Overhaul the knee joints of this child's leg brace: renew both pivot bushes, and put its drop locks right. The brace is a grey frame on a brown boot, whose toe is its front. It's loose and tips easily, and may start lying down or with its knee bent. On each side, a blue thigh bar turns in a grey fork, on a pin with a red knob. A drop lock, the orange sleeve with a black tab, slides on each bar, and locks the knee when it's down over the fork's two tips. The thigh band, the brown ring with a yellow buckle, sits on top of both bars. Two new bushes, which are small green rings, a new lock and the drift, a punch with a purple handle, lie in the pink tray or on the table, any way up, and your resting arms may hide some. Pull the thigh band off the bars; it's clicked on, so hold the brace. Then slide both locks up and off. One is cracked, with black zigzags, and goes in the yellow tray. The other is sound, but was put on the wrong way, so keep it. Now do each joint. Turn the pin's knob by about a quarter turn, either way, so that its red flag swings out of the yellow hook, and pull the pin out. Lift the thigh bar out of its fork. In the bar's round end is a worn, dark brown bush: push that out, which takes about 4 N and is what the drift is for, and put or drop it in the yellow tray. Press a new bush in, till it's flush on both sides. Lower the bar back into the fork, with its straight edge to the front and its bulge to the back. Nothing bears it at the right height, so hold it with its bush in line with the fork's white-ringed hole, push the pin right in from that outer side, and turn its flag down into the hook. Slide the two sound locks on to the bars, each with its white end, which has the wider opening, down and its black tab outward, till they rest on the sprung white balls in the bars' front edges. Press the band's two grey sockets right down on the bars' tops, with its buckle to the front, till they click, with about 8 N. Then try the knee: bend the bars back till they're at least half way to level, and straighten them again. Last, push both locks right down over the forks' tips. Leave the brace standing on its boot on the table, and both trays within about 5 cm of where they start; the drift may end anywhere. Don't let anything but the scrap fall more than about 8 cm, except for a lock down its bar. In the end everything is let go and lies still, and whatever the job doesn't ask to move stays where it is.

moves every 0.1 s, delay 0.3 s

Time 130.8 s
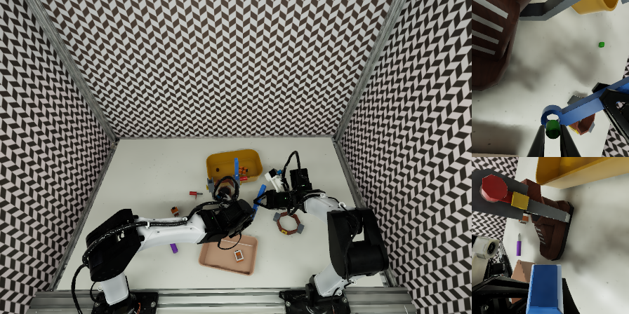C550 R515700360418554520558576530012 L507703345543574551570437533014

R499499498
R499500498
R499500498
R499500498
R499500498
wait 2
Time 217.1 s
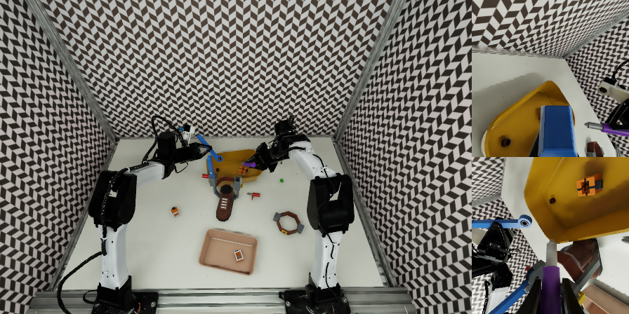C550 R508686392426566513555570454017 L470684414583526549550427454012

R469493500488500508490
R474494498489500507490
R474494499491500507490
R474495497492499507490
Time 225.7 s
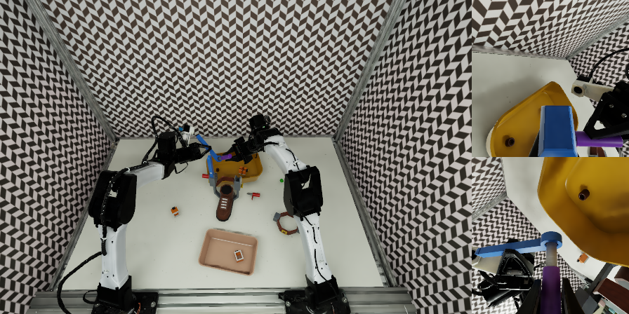C550 R485690403418557504543565438017 L469685414582527551552427455012

R500492500 L497497503
R500490500 L496498504501497501490
R500490499 L496498504501497501490
R500491499 L496499504500497501490
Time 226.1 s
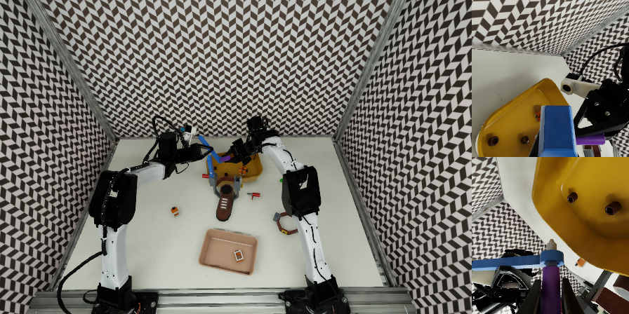C550 R484693403420559504544564437017 L471684412585526547548426453012

R500493499 L496501504
R501493498 L497501504
R501494498 L497501503
R501494498 L497501503
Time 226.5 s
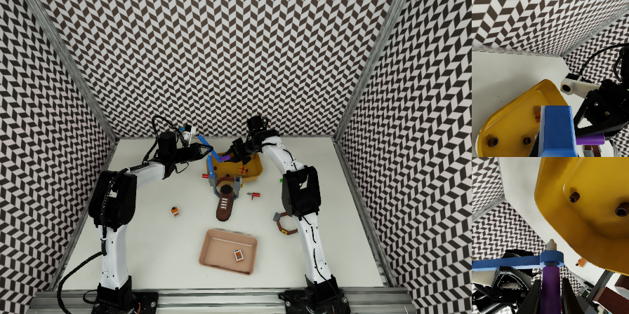C550 R484692404419559505544565438017 L471683412584525547548426453012

R500495498 L498501502
R500495498
R500495498
R500495498
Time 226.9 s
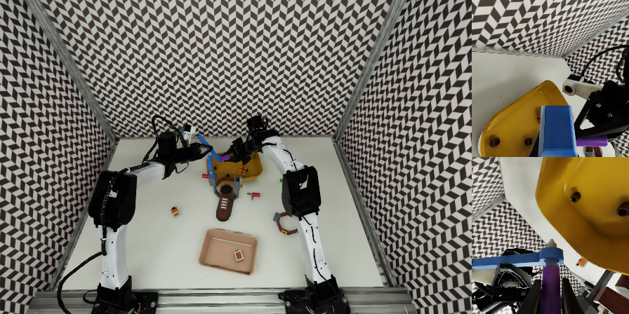C550 R484692404419559505544565438017 L471684413583526549550427454012

R500495498
R500496498
R500496498
R500496498
R500497499
hold
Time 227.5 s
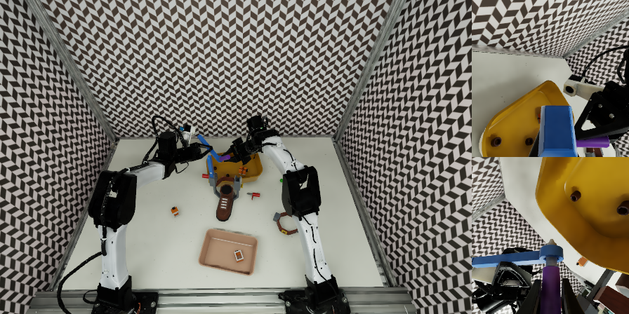C550 R484692404419558504544565438017 L471684413583526549550427454012

hold
L500502500
hold
R506492496 L500502500
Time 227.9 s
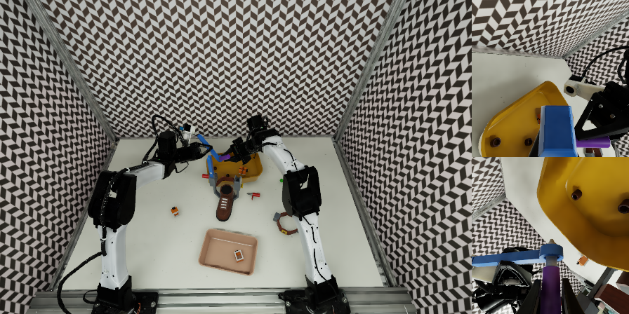C550 R484691403419558504544565438017 L471683413583526549550427454012

R513485493 L500502500
R517480488500498499490 L500502500
R519478488501498499490 L500502500
R518485490505497496490 L500503500
R519496492507497492490
R525510494509498487490
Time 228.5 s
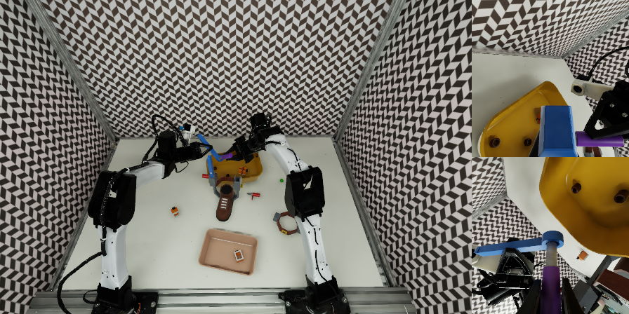C550 R487685401419558504543566438017 L471683413583526549550426454012

R531520496512498482490
R540527499515499479490 L503487499
R545527503518499477490 L506474498502501501490
R549528505520500477490 L508459497
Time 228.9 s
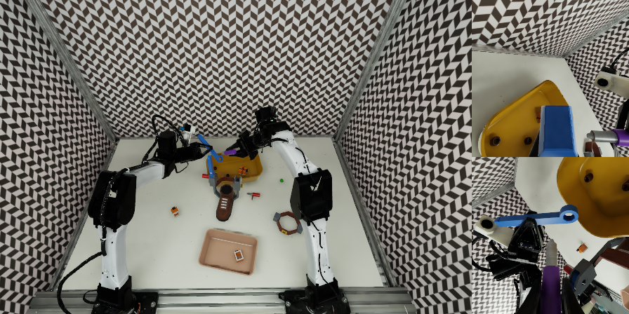C550 R489676398418557506546571447017 L471683413583527548550426455012

R550527509521499477490 L511445495503501501490
R540525511517500481490 L509448493504501501490
R540526514518499481490 L510449490504500501490
R543529513518499480490 L510455488
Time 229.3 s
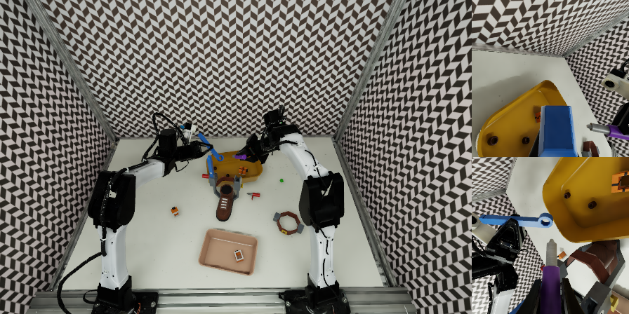C550 R500678395427567513557571459017 L471682413583528548550426456012

R539528512515500482490 L508465490
R544526514517500481490 L511461487501500502490
R546526515519499481490 L512456485
R541526513516500483490 L510460487
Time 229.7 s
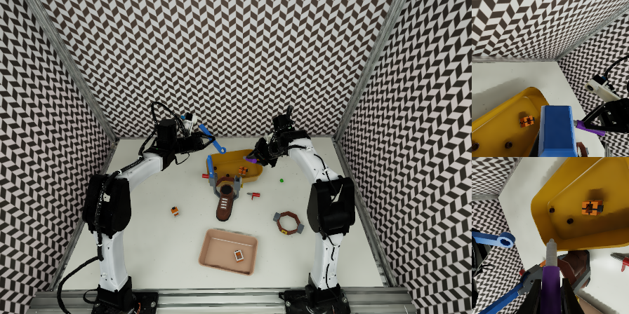C550 R512682395436573524568568474017 L475667411584527547550427453012

R544527514517500482490 L512456483
R546527515518499481490 L512456481502500501490
R542526513516500482490 L510463484
R545525515517500482490 L512461481
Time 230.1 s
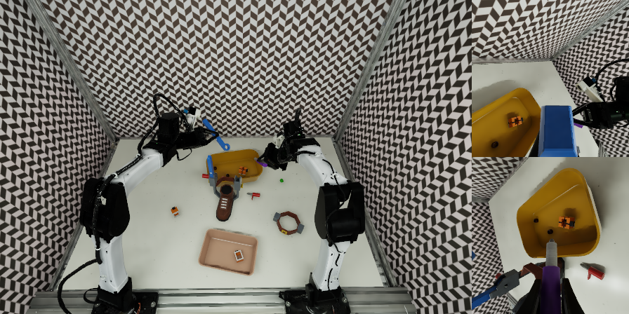C550 R522685396443575532575564484017 L479659408584528547550428453012

R547526515519499481490 L513460478
R541524514516500483490 L511466480501499501490
R543526514517500482490 L514463477
R544525515519500481490 L514462475
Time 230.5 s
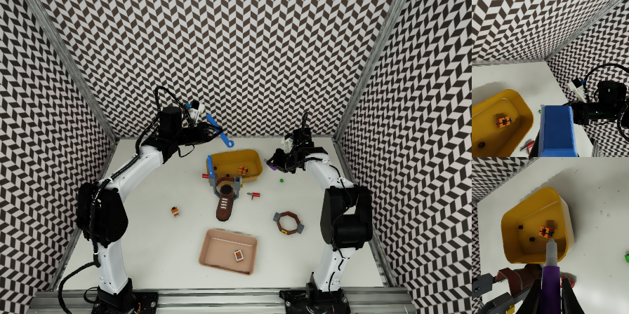C550 R532689397450575542582557495017 L484649404584528546550429451012

R539523513516500483490 L511468478
R541523514517501482490 L514467475502498500490
R540522516519500481490 L515467472502498500490
R535521513516501483490 L512472476502498500490
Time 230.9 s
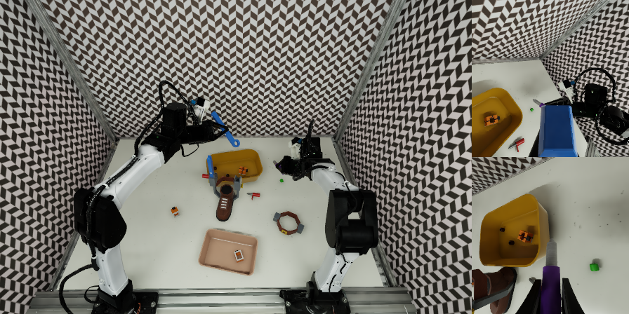C550 R543695397457573553588547507017 L490641397584530545551430450012

R535520513515501484490 L514474471502498499490
R534518514516501484490 L514476470502497499490
R530519512513502486490 L510481475502497499490
R528522510512503486490 L512491470
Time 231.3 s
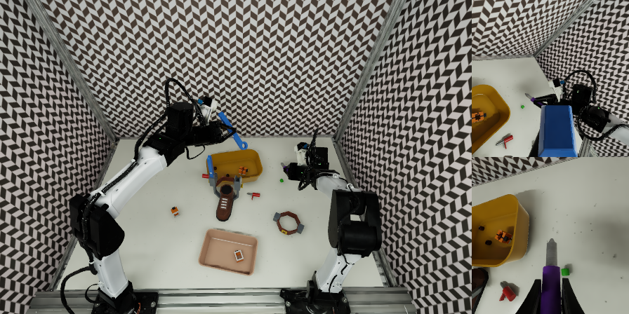C550 R551700398463569563592535516017 L497635389585530544551431449012

R526522511512503486490 L512503469
R523523509509503488490 L509506477500497500490
R524525509508504489490 L511508476502498499490
R523527508507504489490 L510509477504497498490
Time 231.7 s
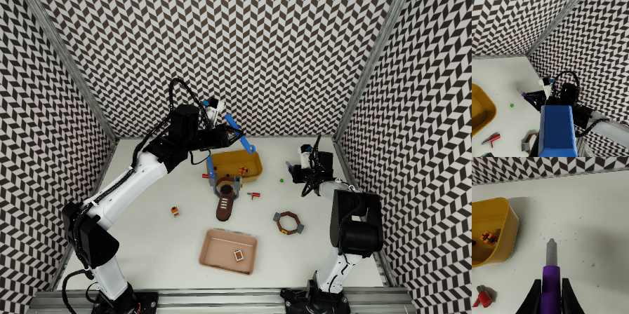C550 R557701400467562571594524523017 L502630379585529544551432447012

R521528506505504490490 L506506481504497497490
R520529505504504491490 L506509482505497496490
R519527505505505491490 L505511484505497495490
R518527505504505492490 L503510487505497496490
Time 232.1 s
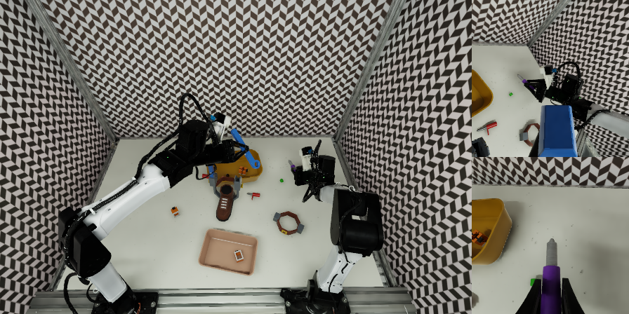C550 R560701401470556577595514527017 L506638370584534542553432449012

R517530504503505492490 L504512487505498495490
R518531504503505492490 L503514489506498495490
R517531503502506493490 L501511491505497495490
R516536503501506494490 L501514491505498495490
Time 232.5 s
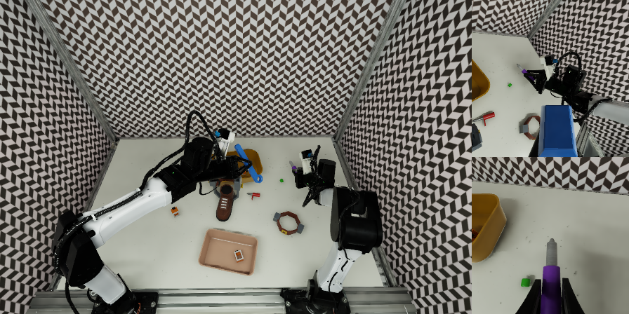C550 R561703401471553580595508529017 L509647363584534542553433448012

R516540503500506495490 L501515491505498494490
R515537503500507496490 L499510493505498494490
R515537501499507496490 L500511494505498494490
R514534501499507496490 L500509496505498494490
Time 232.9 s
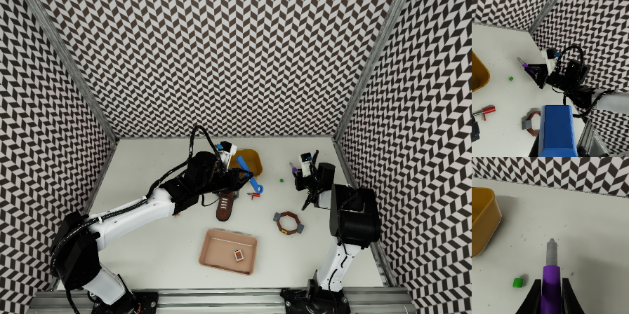C550 R562706401472550582595504530017 L510656359584535542554434448012

R514530502499507496490 L499514495505498494490
R514528500498507497490 L499517495504498495490
R514524499497507497490 L500517496504498495490
R514523499497507497490 L500516498503498495490
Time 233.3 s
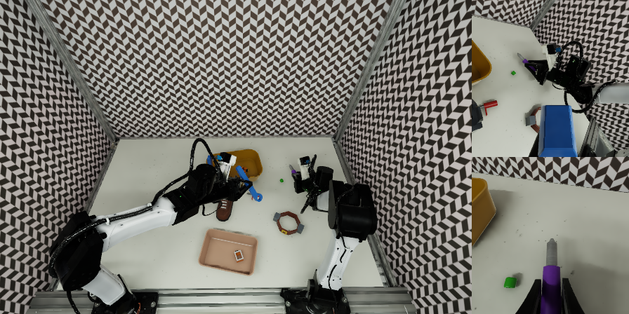C550 R562712402472549583595502531017 L509664357584533543553434447012

R514524499496507497490 L501518499503498496490
R513524499496507497490 L500522500502498497490
R512522498496506498520 L500525499
R509515498498505498520 L500525499
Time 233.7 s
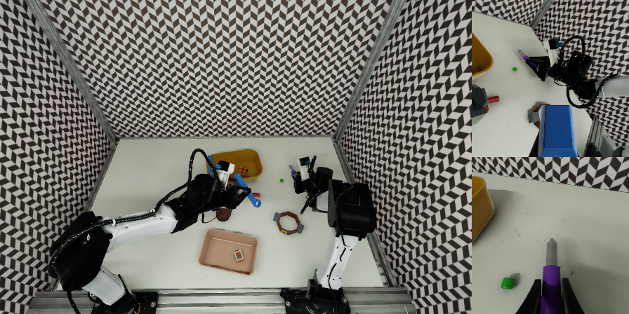C550 R562713402473548583595501530017 L508671354585530543552434445012

R506496500499503499516 L500524499
R502480500 L500524499
R496470499500500500500 L499524498
R491461499501499500500 L499524499
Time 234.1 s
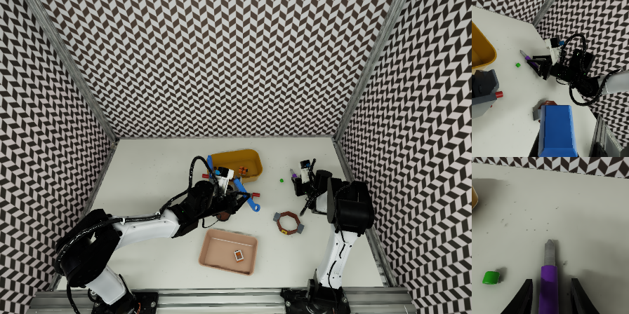C550 R565718402478552583597500525035 L508678353585530544552434445012

R481465494502498501500 L498524500
R472475487501497502500 L497524501
R473488487499497503500 L497517501
R473496486498497503500 L497514501
